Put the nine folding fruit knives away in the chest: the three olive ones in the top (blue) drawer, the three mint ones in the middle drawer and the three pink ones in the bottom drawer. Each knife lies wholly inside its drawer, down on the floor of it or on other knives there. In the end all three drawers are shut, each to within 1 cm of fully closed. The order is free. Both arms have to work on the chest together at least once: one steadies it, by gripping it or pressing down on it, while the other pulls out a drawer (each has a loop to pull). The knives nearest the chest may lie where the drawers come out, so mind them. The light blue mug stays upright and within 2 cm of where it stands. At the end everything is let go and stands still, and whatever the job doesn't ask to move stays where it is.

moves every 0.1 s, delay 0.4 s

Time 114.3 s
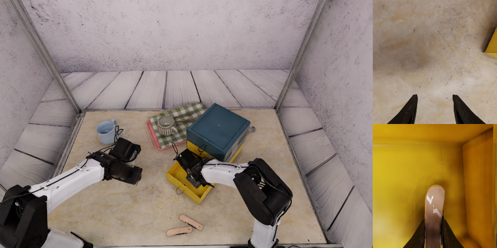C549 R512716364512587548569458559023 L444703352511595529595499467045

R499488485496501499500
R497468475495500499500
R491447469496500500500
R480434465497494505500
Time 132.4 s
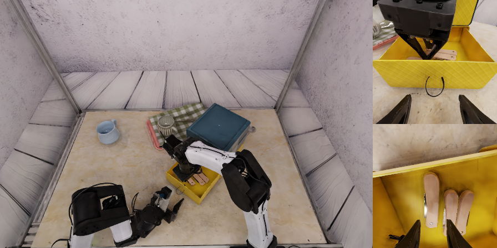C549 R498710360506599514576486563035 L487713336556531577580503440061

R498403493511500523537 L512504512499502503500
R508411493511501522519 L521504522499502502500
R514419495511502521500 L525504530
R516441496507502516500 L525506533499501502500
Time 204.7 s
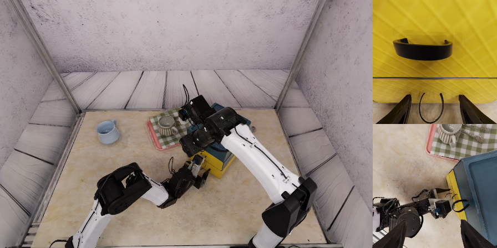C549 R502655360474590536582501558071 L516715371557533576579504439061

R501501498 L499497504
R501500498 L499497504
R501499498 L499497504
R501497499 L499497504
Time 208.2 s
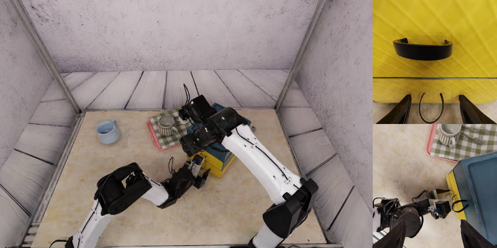C549 R502655360473589536582501558071 L516715371557533576579504439061

L499497504
L499497504
L499497504
L499497504
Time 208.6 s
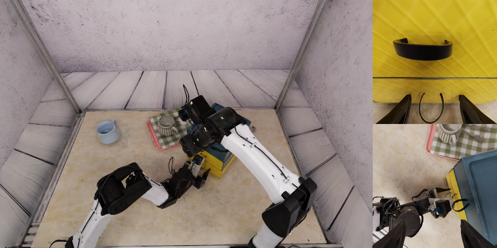C549 R502655360474590535582501558071 L516715371557533576579504439061

L499497504
R500499501 L499497504
L499497504
L499497504
L499497504
L499497504
L499497504
L499497504
L499497504
L499497504
L499497504
L499497504
L499497504
L499497504
L499497504
L499497504
L499497504
L499497504
L499497504
L499497504
L499497504
L499497504
L499497504
L499497504
L499497504
L499497504
L499497504
L499497504
L499497504
L499497504
R500501500 L499497504
L499497504
L499497504
L499497504
L499497504
L499497504
L499497504
L499497504
L499497504
L499497504
L499497504
L499497504
L499497504
L499497504
L499497504
L499497504
L499497504
R500499500501500501500 L499497504
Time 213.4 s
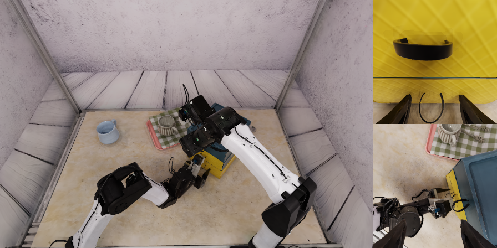C549 R502655360474590535582501558071 L516715371557533576579504439061

L499497504
L499497504
R500496499 L499497504
R500496499 L499497504
R500496499 L499497504
R501496498 L499497504
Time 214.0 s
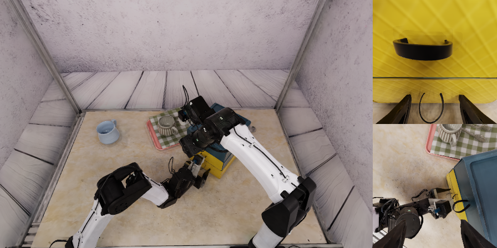C549 R502656360474590535582501558071 L516715371557533576579504439061

R501497499 L499497504
L499497504
L499497504
L499497504
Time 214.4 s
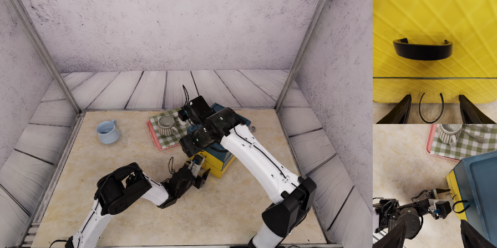C549 R502656360474590536582501558071 L516715371557533576579504439061

L499497504
L499497504
L499497504
L499497504
L499497504
R500501500 L499497504
L499497504
L499497504
L499497504
L499497504
L499497504
L499497504
L499497504
L499497504
L499497504
L499497504
L499497504
L499497504
L499497504
R500501499 L499497504
R500501499499500500500 L499497504
L499497504
L499497504
L499497504
L499497504
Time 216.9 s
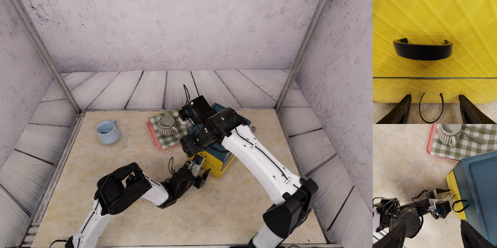C549 R502655360473589536582501558071 L516715371557533576579504439061

L499497504
L499497504
L499497504
L499497504
L499497504
L499497504
L499497504
L499497504
L499497504
R499499501 L499497504
R499499502 L499497504
R499499502 L499497504
L499497504
L499497504
L499497504
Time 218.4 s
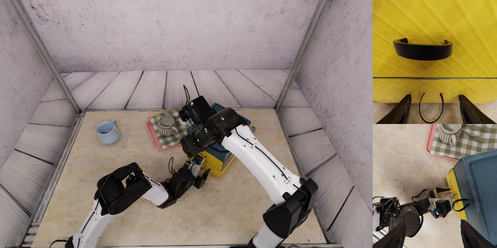C549 R502655360474590536582501558071 L516715371557533576579504439061

L499497504
L499497504
L499497504
L499497504
L499497504
L499497504
L499497504
L499497504
L499497504
L499497504
L499497504
L499497504
L499497504
L499497504
L499497504
L499497504
L499497504
L499497504
L499497504
L499497504
L499497504
L499497504
L499497504
L499497504
R500500499 L499497504
L499497504
L499497504
L499497504
L499497504
L499497504
L499497504
L499497504
L499497504
L499497504
L499497504
L499497504
L499497504
L499497504
L499497504
L499497504
L499497504
L499497504
L499497504
L499497504
L499497504
L499497504
L499497504
L499497504
L499497504
L499497504
L499497504
L499497504
L499497504
L499497504
L499497504
R501499500 L499497504
L499497504
L499497504
L499497504
L499497504
L499497504
L499497504
L499497504
L499497504
L499497504
L499497504
L499497504
L499497504
L499497504
L494495500501498497500
L490492495502498497500
L478489479502498497500
L466486462502498498500
L461478447501499499506
L465462444503500497506
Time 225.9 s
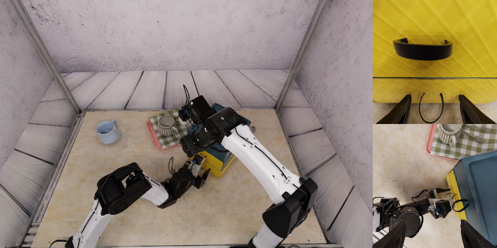C549 R502655360474590536582501558071 L516715371557532576579504439061

L479457455504501494500
L485464469504500493500
L493477488502499494500
L497488498501498495500
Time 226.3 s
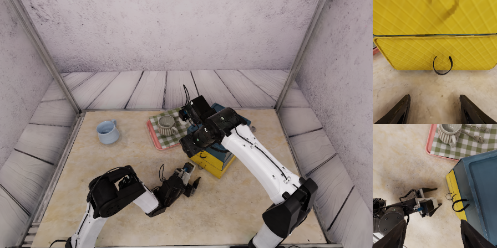C549 R502655360474590536582501558071 L504718361554538575579508440065

L499491499500498496500
L500491497500499496500
L500491497501499496500
L499492497501499496500
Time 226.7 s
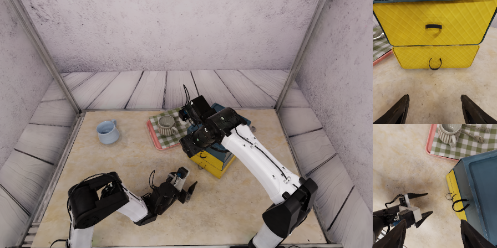C549 R502655360474590536582501558071 L500709353556533576579507439067

L500492496501499496500
L499492496501499496500
L499493496
L498495497
L498496497
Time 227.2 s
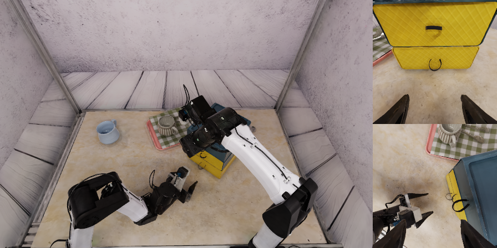C549 R502655360474590536582501558071 L500709353556533576579506439067

L499497497
L500497497
L501498498
hold
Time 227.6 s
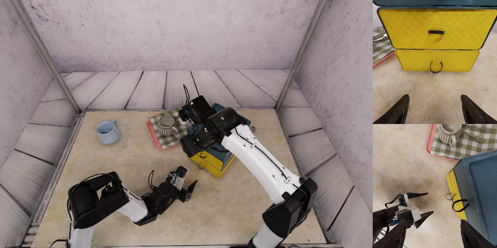C549 R502655360474590536582501558071 L500708354556531577580504440067

hold
hold
hold
hold
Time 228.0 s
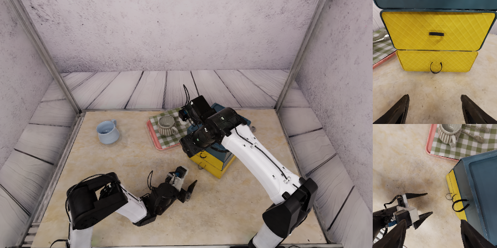C549 R502655360474590536582501558071 L500707353556530577580504440067

hold
hold
hold
hold
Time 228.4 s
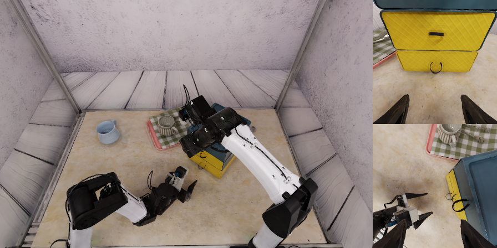C549 R502655360474590536582501558071 L500707353556530577580504440067

hold
hold
hold
hold
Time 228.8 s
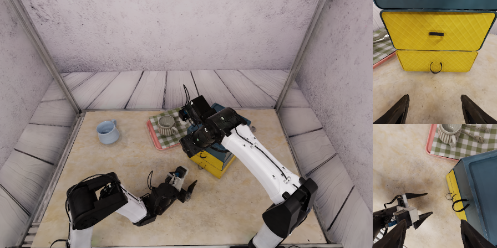C549 R502655360474590536582501558071 L500707353556530577580504440067

done
